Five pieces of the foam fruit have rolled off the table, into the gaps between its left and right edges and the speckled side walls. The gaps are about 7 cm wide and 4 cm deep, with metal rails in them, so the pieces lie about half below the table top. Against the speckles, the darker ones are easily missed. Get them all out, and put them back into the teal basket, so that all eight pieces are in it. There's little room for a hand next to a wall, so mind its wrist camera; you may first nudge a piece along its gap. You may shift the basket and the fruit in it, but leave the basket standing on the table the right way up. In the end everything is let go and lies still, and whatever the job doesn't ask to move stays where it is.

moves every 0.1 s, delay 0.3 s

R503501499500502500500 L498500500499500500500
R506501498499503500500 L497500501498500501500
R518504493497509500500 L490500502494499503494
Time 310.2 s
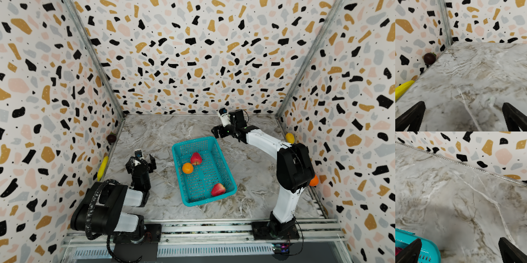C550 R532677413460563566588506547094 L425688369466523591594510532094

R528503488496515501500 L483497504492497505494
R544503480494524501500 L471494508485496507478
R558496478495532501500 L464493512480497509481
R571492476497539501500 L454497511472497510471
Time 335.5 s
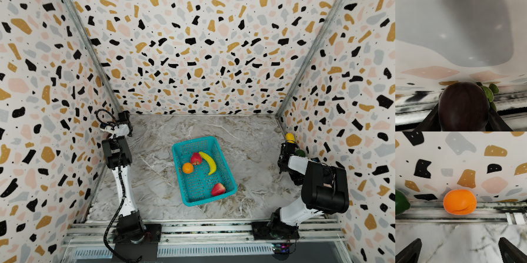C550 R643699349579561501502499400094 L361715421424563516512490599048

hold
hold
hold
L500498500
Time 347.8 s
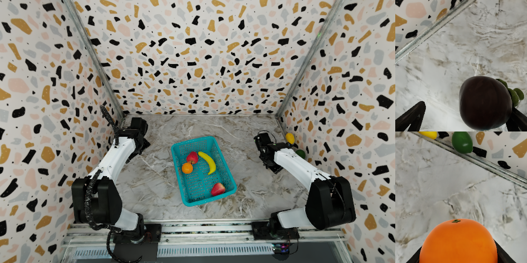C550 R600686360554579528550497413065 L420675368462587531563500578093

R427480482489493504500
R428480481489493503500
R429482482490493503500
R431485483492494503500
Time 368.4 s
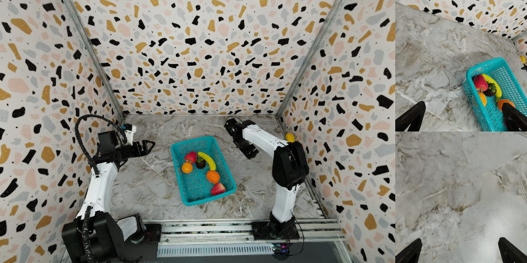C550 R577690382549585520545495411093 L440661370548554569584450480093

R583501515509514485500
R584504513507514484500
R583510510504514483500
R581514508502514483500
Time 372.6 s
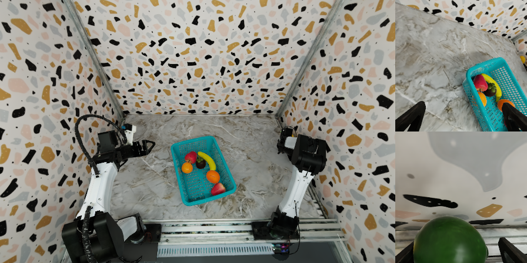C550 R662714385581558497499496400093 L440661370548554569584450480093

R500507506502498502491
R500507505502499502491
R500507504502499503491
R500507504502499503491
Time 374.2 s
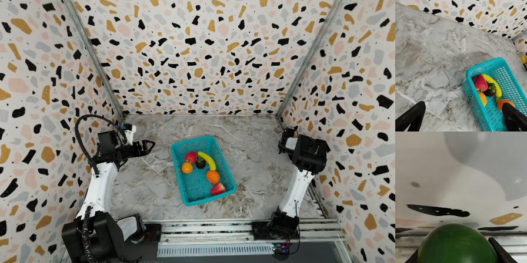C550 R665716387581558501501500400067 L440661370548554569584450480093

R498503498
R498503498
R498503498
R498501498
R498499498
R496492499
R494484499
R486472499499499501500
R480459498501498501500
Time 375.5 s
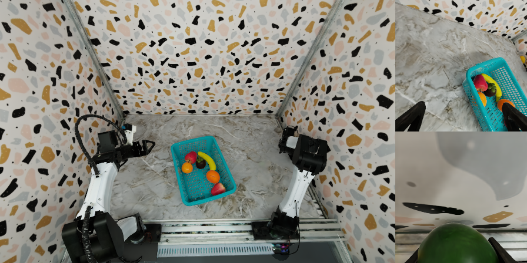C550 R663713385579561497501495400067 L440661370548554569584450480093

R427451497512491508500
R426454494511492509500
R424457493511492510500
R422459491510492511500
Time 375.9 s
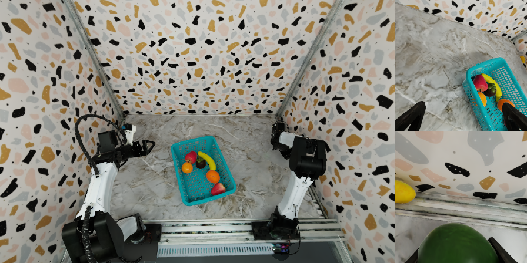C550 R638702386572568509516496401067 L440661370548554569584450480093

R422461487509493511500
R423462485508494512500
R424461484507494512500
R424458486507495512500
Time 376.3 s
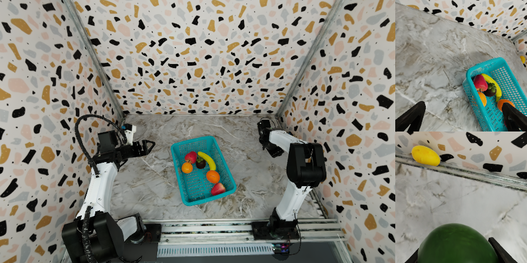C550 R615695385563575519528501404067 L440661370548554569584450480093

R424455486507496512500
R425456484506496512500
R426458480504497512500
R427461477501497511500
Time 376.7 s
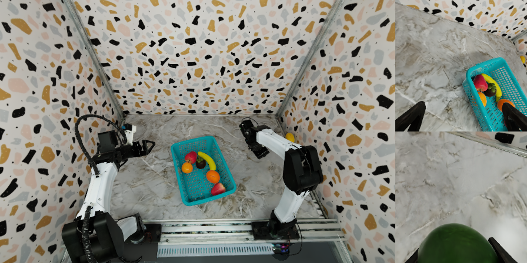C550 R585689381550583525540504408067 L440661370548554569584450480093

R428467476499498510500
R428473474497498509500
R431481472495498507500
R432485471495498507500
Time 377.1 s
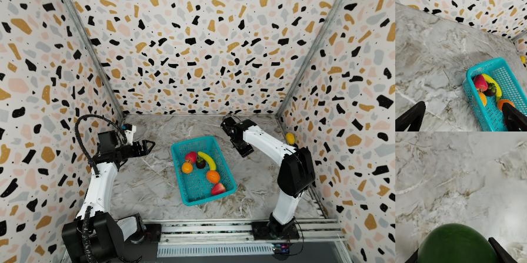C550 R562680377538588529546509412067 L440661370548554569584450480093

R436497470495498506500
R439508470495499505500
R444521471495499504500
R446528475495499504500
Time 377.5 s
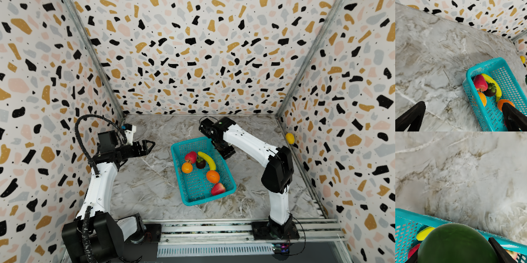C550 R533678369528593525553506415067 L440661370548554569584450480093

R454534479497500504500
R459536485499500505500
R469534492501501506500
R477533497503501506500
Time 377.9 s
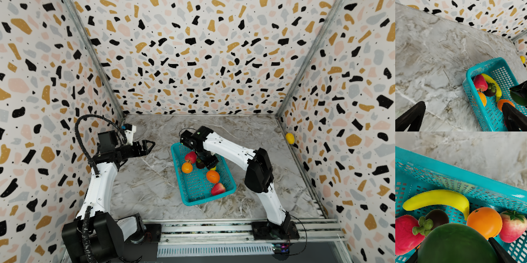C550 R517689360528595517556498417067 L440661370548554569584450480093

R485527500504502505500
R489521502505501504500
R490512503505501504500
R491505503505501504500
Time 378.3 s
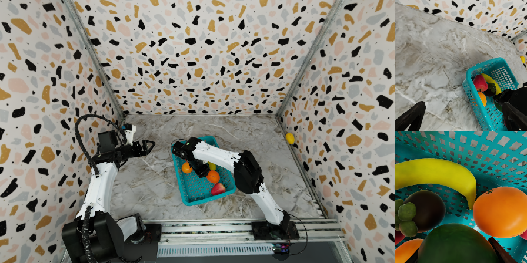C550 R509705356527596512556495418067 L440661370548554569584450480093

R492499504505501504524
R494495503505500503524
R496494502504500502515
R497493501504500502500
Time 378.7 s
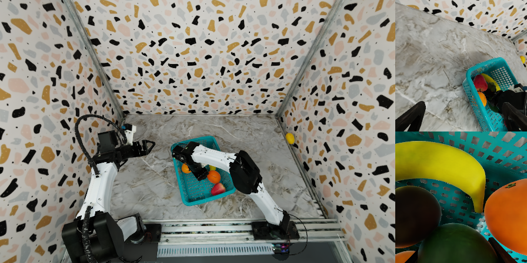C550 R508710356525596513556496417071 L440661370548554569584450480093

R497493501504500501500
R498493501504500501500
R497492501504500501500
R498492502503500501500
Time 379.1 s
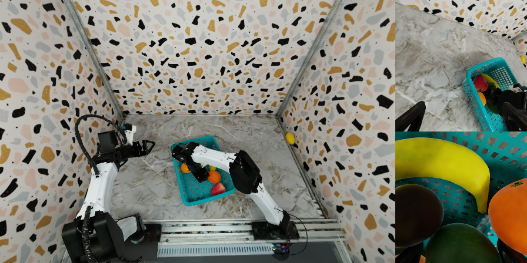C550 R508711356524596513556497417090 L440661370548554569584450480093

R499491503503500501500
R500491503
R500491503
R499492502
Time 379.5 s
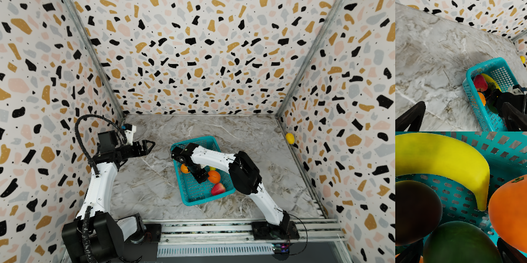C550 R507711356524596514556498417090 L440661370548554569584450480093

R499493502
R500495501
R500498500
hold
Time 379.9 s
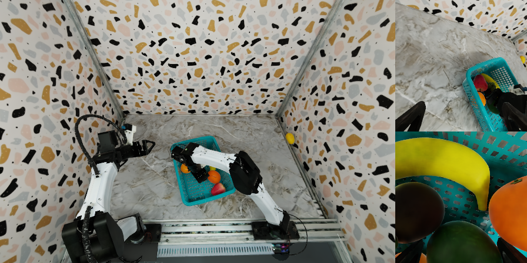C550 R507710356524596516556500417090 L440661370548554569584450480093

hold
hold
R500497500
R500494500
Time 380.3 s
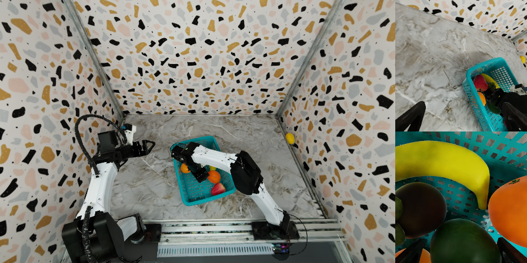C550 R507709357523596516556501417090 L440661370548554569584450480093

R502483501
R503471501
R510456507499498502500
R519447511499497502500
R536446517497494502500
R549450524496492502500
R561462529495489502495
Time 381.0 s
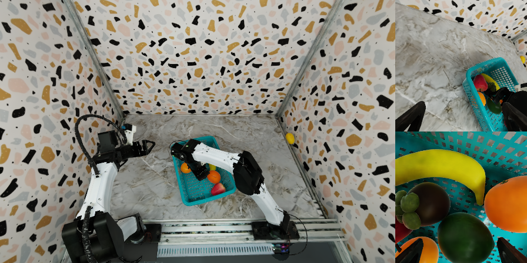C550 R507701357522596517557502418090 L440661370548554569584450480093

R566474528494486502495
R567489529494483503491
R563498532496480505491
R562505536498479506491
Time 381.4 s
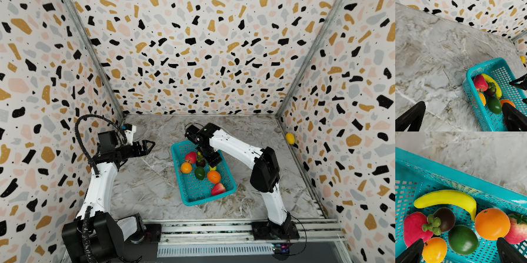C550 R523684366518597519560505420088 L440661370548554569584450480093

R560507539501478506491
R559509540503477506491
R559510541506476506491
R559510542508476505491
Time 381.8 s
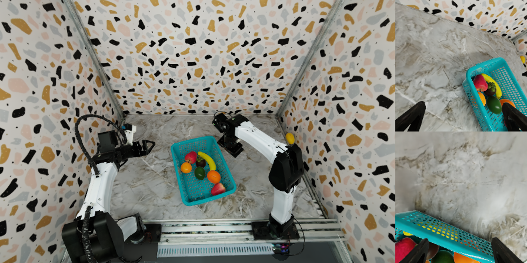C550 R548682375515598516568501426075 L440661370548554569584450480093

R560509544509476503491
R561508545511476502491
R563509544512476500491
R565511542512476498494
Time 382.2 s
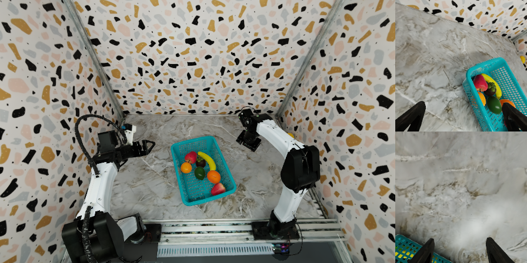C550 R575686386510598519579504438060 L440661370548554569584450480094

R566512543512477497500
R567514544512477495500
R568518544511477493500
R571517545511477491500
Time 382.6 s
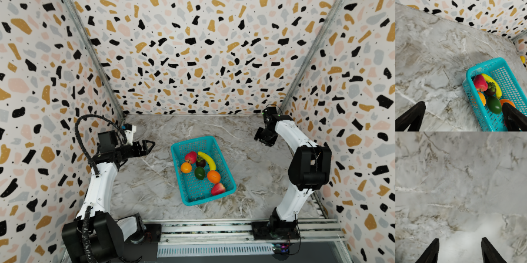C550 R596687394509596528586507450051 L440661370548554569584450480094

R573511547513477489500
R575508547514478486500
R576508545513479485500
R569508541512481485500
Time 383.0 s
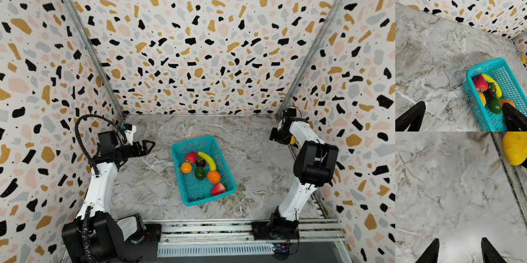C550 R620692401511593534593502463051 L440661370548554569584450480094

R564508538511482485500
R548506532510485488500
R536504529509487491500
R523502526508490494500
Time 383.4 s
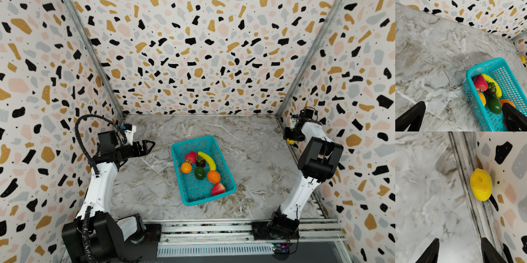C550 R643694409518589542597491476051 L440661370548554569584450480094

R516502523507492496500
R511502520506494498500
R509503517506495499500
R508504516506496500500
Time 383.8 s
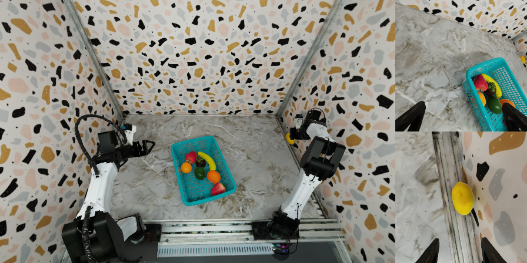C550 R653695412522586547597483485051 L440661370548554569584450480094

R508505515506497500500
R507505515506497501500
R507505515506497501500
R506504513505498501500
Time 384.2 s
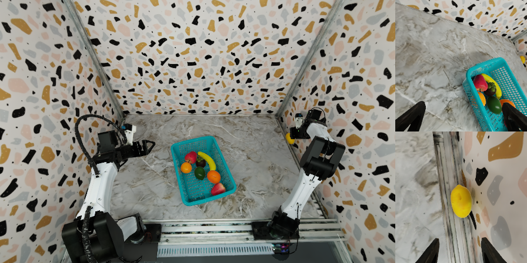C550 R653695414523585548597481487051 L440661370548554569584450480094

R504501509504499500500
R502497507
R500496504
R500498502
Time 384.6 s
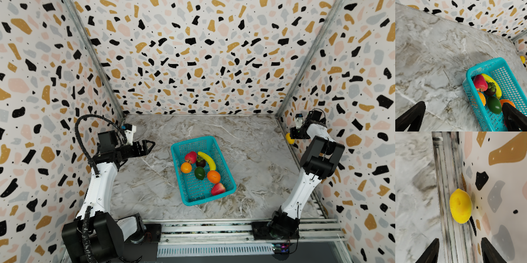C550 R655697416521584551598483488051 L440661370548554569584450480094

hold
hold
hold
hold
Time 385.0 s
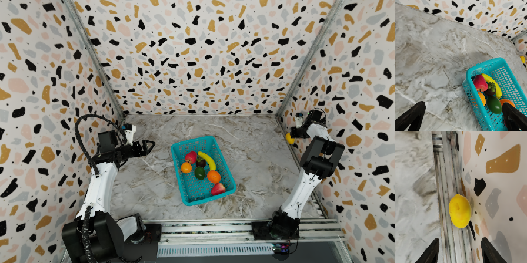C550 R655696418521582553598483488051 L440661370548554569584450480094

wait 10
R501503499
R502505500
R505513503498499500500
R509521507
R510531512
R509536514
R508535516
R507531517
